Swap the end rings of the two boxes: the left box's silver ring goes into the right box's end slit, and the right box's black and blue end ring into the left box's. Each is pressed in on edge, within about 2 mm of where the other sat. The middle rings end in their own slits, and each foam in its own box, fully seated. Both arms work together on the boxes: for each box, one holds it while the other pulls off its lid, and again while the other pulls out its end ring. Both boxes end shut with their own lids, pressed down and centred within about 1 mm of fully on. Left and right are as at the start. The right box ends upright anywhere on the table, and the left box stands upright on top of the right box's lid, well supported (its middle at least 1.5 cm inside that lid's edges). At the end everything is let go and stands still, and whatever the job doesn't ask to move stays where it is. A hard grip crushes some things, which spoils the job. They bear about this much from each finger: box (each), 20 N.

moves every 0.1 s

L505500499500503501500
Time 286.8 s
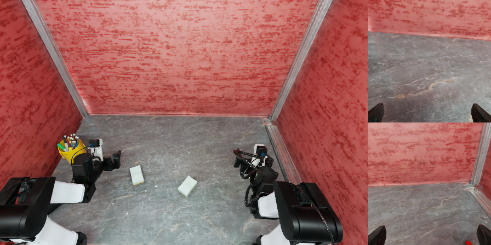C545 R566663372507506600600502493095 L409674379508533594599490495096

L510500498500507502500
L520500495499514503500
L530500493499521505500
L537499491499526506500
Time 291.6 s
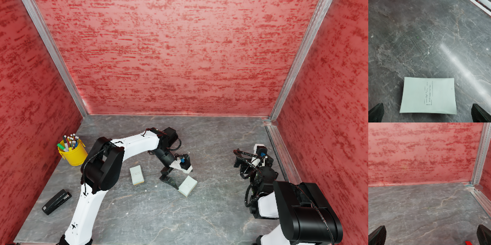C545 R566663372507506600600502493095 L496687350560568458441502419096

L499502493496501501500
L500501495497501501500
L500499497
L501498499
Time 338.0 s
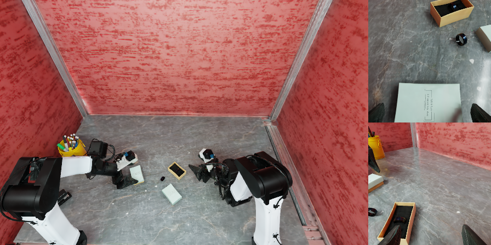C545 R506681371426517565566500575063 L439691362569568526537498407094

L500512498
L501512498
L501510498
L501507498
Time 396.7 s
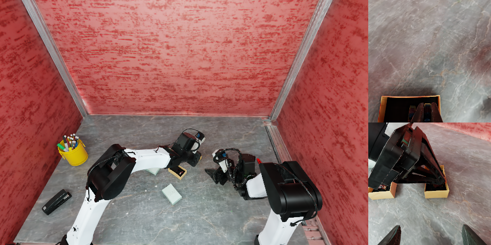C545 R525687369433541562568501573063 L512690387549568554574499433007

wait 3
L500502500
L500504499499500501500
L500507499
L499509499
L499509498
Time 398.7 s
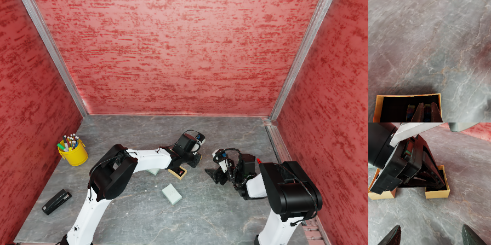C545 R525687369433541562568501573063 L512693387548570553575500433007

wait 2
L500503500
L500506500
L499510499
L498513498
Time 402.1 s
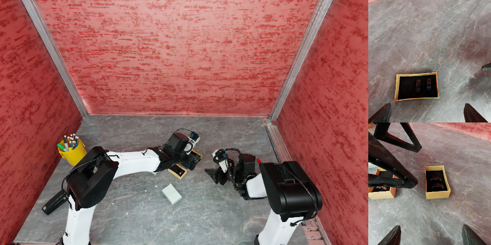C545 R525687369433541562568501573063 L504681378550567555574500432086

L482484462503506497516
L489480473504505496500
L490477474505505495500
L488477473505505495500
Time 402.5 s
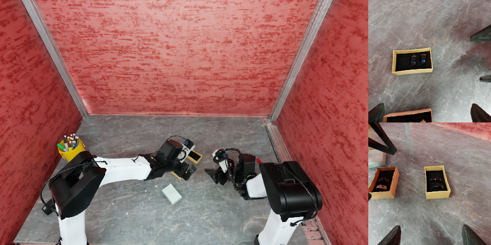C545 R525687369433541562568501573063 L497681367551569551571499430094

L482482465504505496500
L488482473504504496500
L489482474505505496500
L487484471504505496500
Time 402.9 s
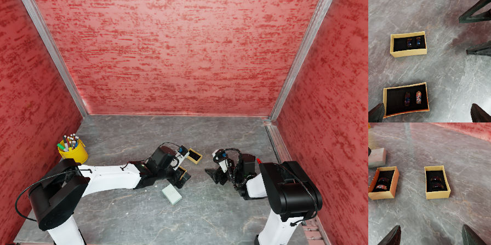C545 R525687369433541562568501573063 L492681359552570549569499428094

L481487463503505497500
L487486472504505496500
L487489473503505497500
L484496471502504498500
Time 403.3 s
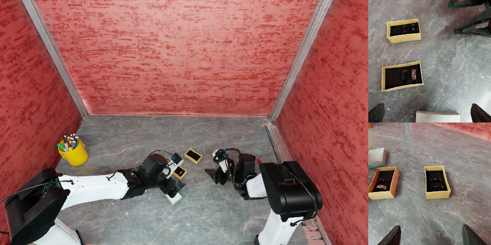C545 R525687369433541562568501573063 L485680348554570547567499425094

L481500467502505498500
L488497475502504498500
L494501485503503497500
L497506490503502497500
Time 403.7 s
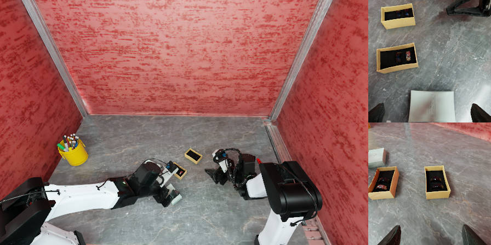C545 R525687369433541562568501573063 L481682342554571545565499424094

L496511490503502497500
L498506494503502497500
L503502499504501495500
L505501501504501495500
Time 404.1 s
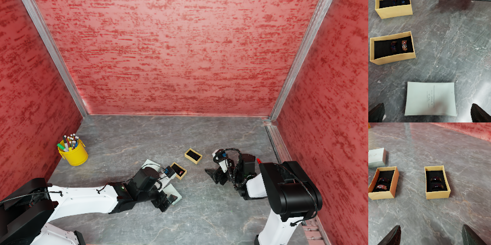C545 R525687369433541562568501573063 L480686340554571545564499423094

L503505500504501496500
L502505499503501497500
L502504499503501497500
L503503500503501497500
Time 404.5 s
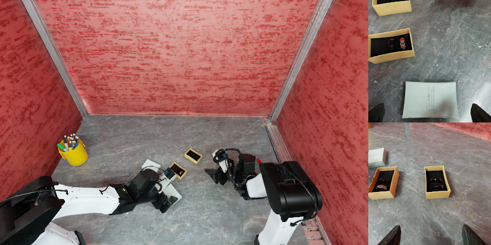C545 R525687369433541562568501573063 L480689340554571545564499423094

L503502500503501497500
L502502499503501497500
L502501499503501497500
L502500499503501497500
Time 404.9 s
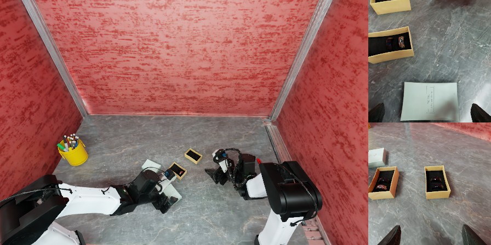C545 R525687369433541562568501573063 L480690340555570545564499423094

L502499499502501497500
L501498499502501497500
L501498499502501497500
L501498499502501498500
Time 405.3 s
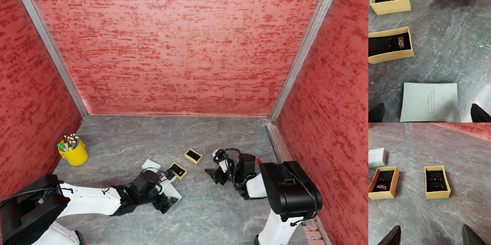C545 R525687369433541562568501573063 L480691340555570545564499423094

L501498499502501498500
L502496500
L502497500
L501497500
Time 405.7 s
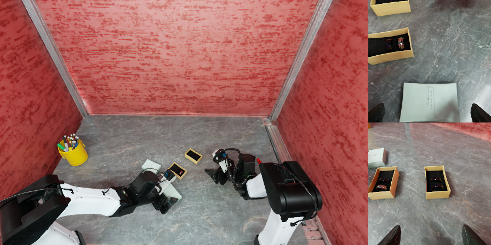C545 R525687369433541562568501573063 L480690340556569546564499423094

L501498499
hold
hold
hold
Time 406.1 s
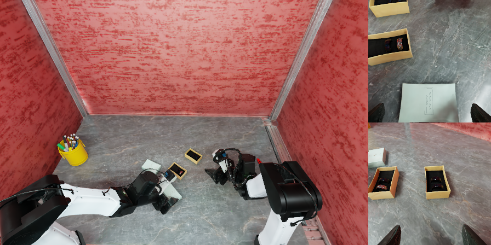C545 R525687369433541562568501573063 L481690340557568546563499423094

hold
L503504502
L505509503
L506511503
L504515503
L503514503
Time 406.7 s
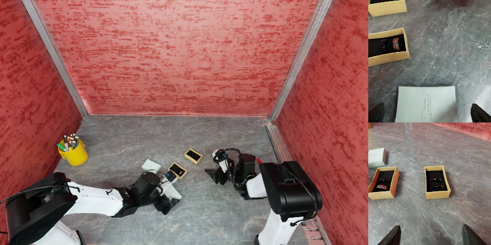C545 R525687369433541562568501573063 L482693340557568546563499422094

L502514503
L501513502
L500514502
L500513502
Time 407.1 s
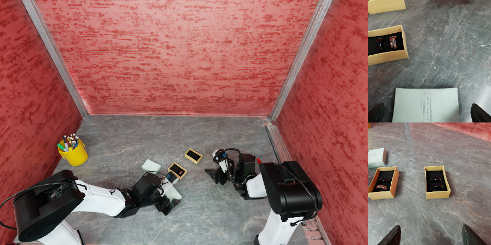C545 R525687369433541562568501573063 L483695340558568546563499422094

L500511502
L500511501
L500509501
L499509501
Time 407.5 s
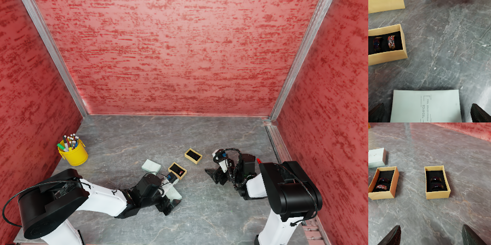C545 R525687369433541562568501573063 L483696341558567546563499422094

L498509500
L498508500
L498508500
L498508500
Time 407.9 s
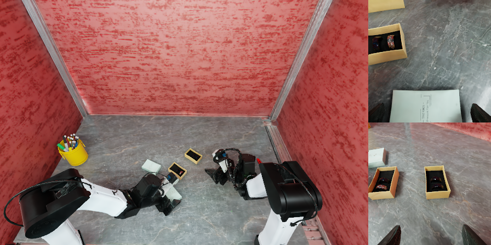C545 R525687369433541562568501573063 L483697341558567546563499422094

L498507500
L499504500
hold
hold
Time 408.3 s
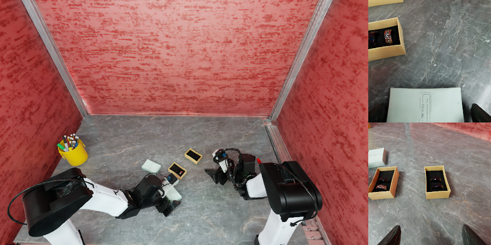C545 R525687369433541562568501573063 L483698340557568545563499422094

hold
L500500501500499500495
L500500501500499500495
L500500501500499500494
L499500501500499500494
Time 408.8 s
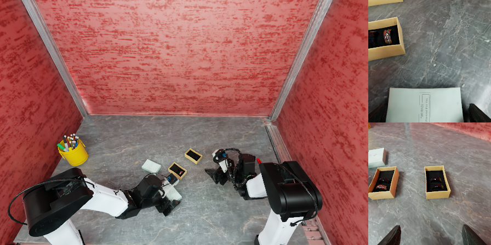C545 R525687369433541562568501573063 L483698340557568545563499422086

L499500501500499500494
L500500501500500500494
L500500501500500500494
L500500500500500500494
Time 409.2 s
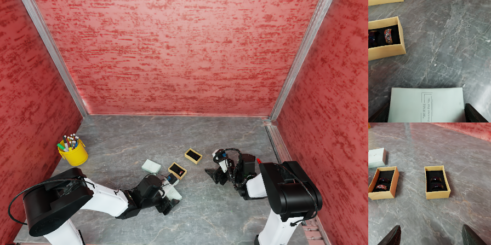C545 R525687369433541562568501573063 L483698340557568546563499422079

L500499501500500500495
L500499501500500500495
hold
L501491502502500498507
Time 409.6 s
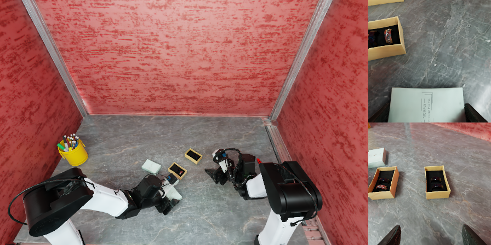C545 R525687369433541562568501573063 L483698340557568546563499422079

L503483503503500496500
L506462505507500491500
L509442508511500487500
L502444520510497484500
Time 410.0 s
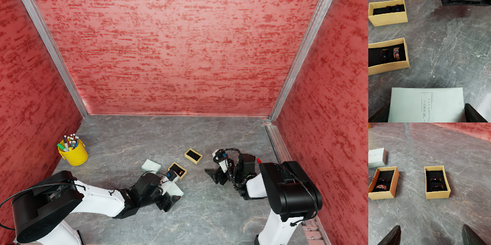C545 R525687369433541562568501573063 L485689342562560550563499422079

L491460530507493485500
L486480532503493487500
L484488533501492488500
L488493528500495488500
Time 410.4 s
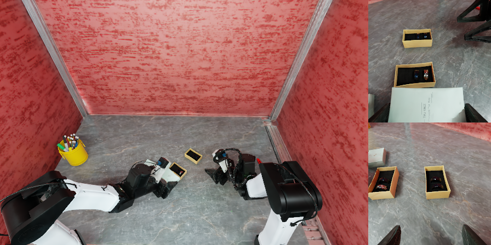C545 R525687369433541562568501573063 L479682353562551560571495430079

L490496525500496489500
L495494516500498491500
L500493514501499491500
L502494513501499492500
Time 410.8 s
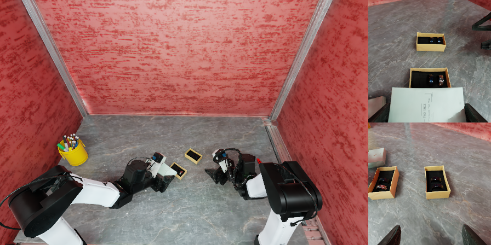C545 R525687369433541562568501573063 L476683359562548562574489434079

L501496516501499492500
L501494512501499494500
L507491510503501494500
L511490508503502495500
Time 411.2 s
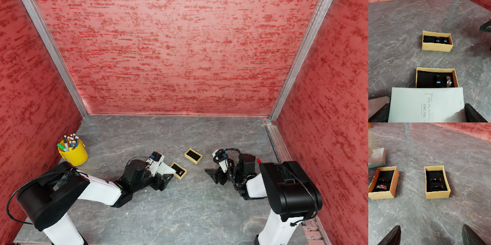C545 R525687369433541562568501573063 L475685362562547563576486436079

L513494507503502495500
L511493506503502496500
L511493505503502496500
L512492506503501496500
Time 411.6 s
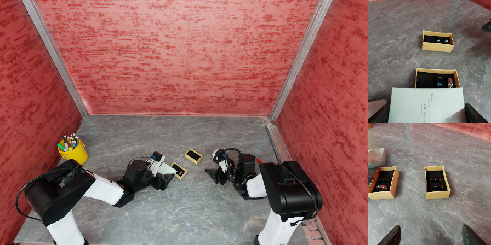C545 R525687369433541562568501573063 L476687363562547563576486436079

L512492506503501496500
L511492505503501497500
L509491504503501497500
L508490504503501497500
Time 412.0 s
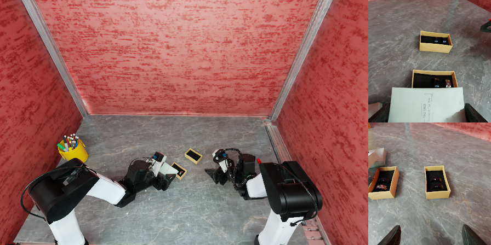C545 R525687369433541562568501573063 L478687363563546563575485436079

L507490504503501497500
L506491504502501498500
L506491504502501498500
L505493504
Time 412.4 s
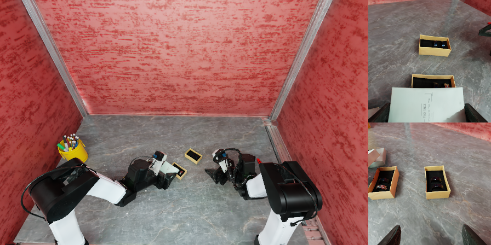C545 R525687369433541562568501573063 L479686364563544564575485436079

L503496501
L502499500
hold
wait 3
L503502502
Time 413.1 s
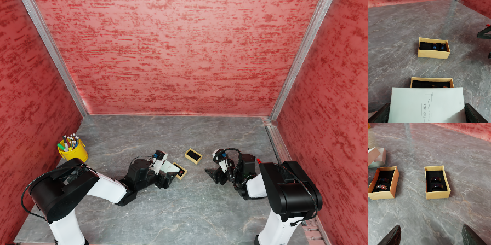C545 R525687369433541562568501573063 L479685364564543564575485435079

L506505504
L509508505500499501500
L509508506
L507505505
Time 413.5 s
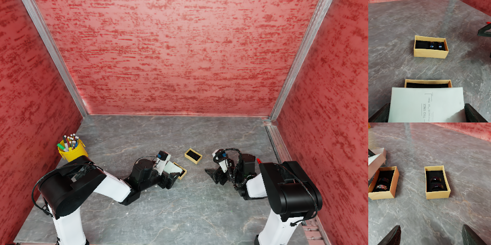C545 R525687369433541562568501573063 L483688365564544562574485434079

L505503506500498501500
L504503506
L504504505
L502507504
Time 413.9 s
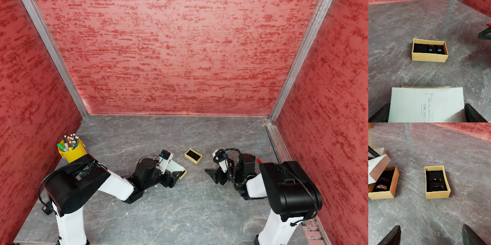C545 R525687369433541562568501573063 L485688366564544563574485435079

L501508503499498502500
L501505503
L501503503
L499503502
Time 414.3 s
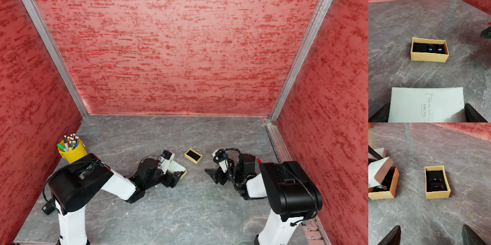C545 R525687369433541562568501573063 L486689367564544563575485435079

L498504501
L497503500
L498502500
L498502500
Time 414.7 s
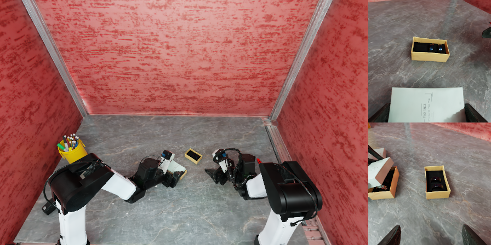C545 R525687369433541562568501573063 L486690367563545563575485435079

L498502500
L498502500
L498502500
L499502500
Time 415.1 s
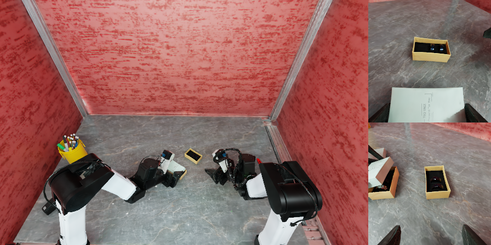C545 R525687369433541562568501573063 L486690367563545564575486436079

L499502499
L499502499
L499502499
L499502499
L499502499
L499502499
L499502499
L499502499
L499502499
L499502499
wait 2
L501501501
L503501502
L505501504499500501500
L507500505
L511497505
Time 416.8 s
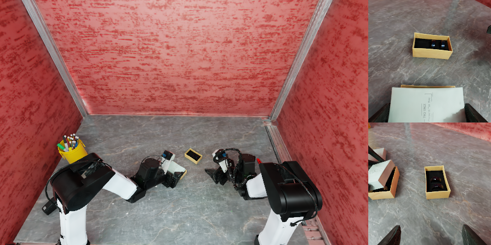C545 R525687369433541562568501573063 L486692368562547563576486436079

L512496503500500500500
L511497502500500501500
L508497502499499502500
L507497504499499502500
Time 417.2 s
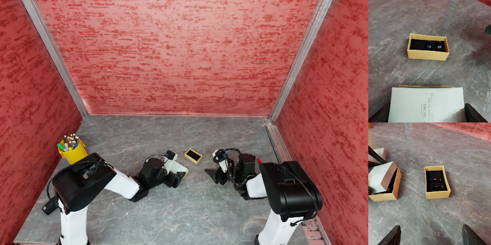C545 R525687369433541562568501573063 L488692367561549562576486436079

L506497504498499503500
L506497504498500503500
L505497503498500503500
L505498502498500503500
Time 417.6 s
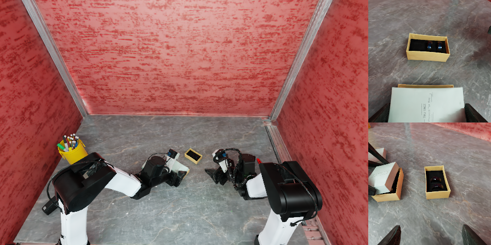C545 R525687369433541562568501573063 L489692368560551562577487437079

L504499501498500503500
L504499500497500504500
L504499500497500504500
L505500499497500504500
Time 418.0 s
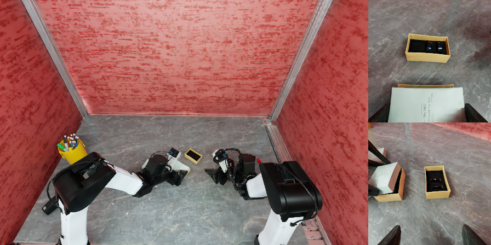C545 R525687369433541562568501573063 L490692369558554561577488438079

L504501499497500505500
L504501498497500505500
L504502498497500505500
L504503498497501505500
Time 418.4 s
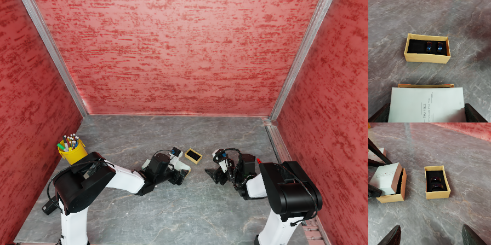C545 R525687369433541562568501573063 L492692370555557561578490439079

L504503498497501505500
L505504498498501506500
L505504498498501506500
L505505498498501507500
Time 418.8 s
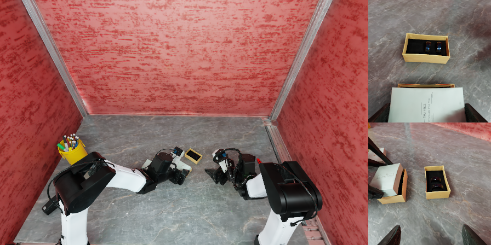C545 R525687369433541562568501573063 L492692370553559561579492439079

L504505498497501507500
L503506499497501507500
L503506499497501508500
L502507499497501508500
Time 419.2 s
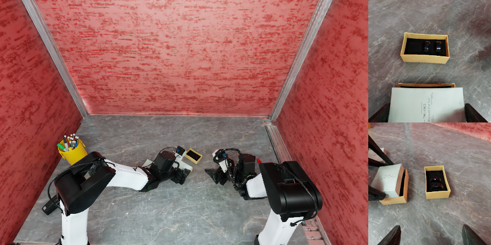C545 R525687369433541562568501573063 L493692370551562560579494439079

L502507498497501508500
L501507498498501508500
L501508498498501508500
L500508498498501507500
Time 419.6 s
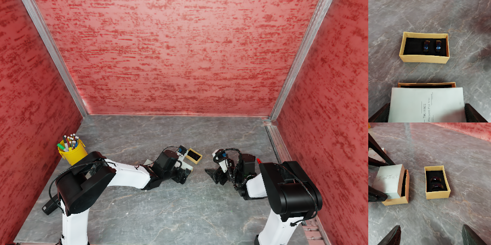C545 R525687369433541562568501573063 L494692370547565559580497440079

L500507497498502506500
L499507497498502505500
L500507497498501504500
L500507497498501504500
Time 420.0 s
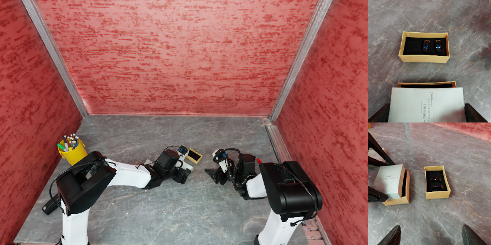C545 R525687369433541562568501573063 L494692370546566559579499439079

L500507497498501503500
L499507497498501502500
L498507497498501502500
L498506497
L498506497
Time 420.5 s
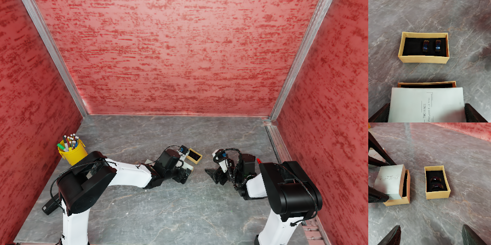C545 R525687369433541562568501573063 L494692370546567559579499439079

L498506497
L498506497
L498506497
L498500498499500501500
L499495499500500500500
L500488499501500499500
L500482500503500498500
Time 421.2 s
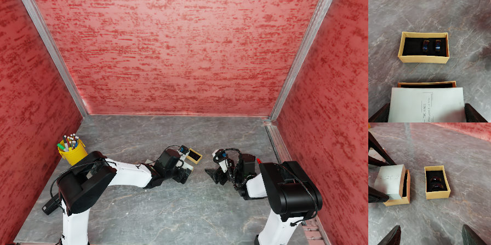C545 R525687369433541562568501573063 L494692370546567559579499439079

L501478500503500497500
L501473501504500496500
L502471501504501496500
L502469502505500495500
L503468503506500494500
